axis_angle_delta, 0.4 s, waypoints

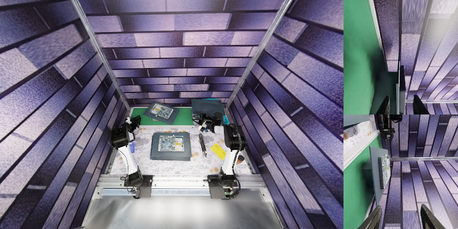R 437 -134 197, 20 98 1, 0 -1 100, 51. L 517 379 111, 93 -35 -1, 1 1 100, 31. Camera -99 47 920, 63 1 -78, 0 -100 -2

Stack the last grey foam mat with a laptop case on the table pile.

right position: 0.0 -0.1 -0.1; rotation: -0.71 0.66 -0.25 0.3; gripper: 5.2
left position: 1.7 -2.6 0.0; rotation: 0.04 0.01 1.00 5.2; gripper: 3.2
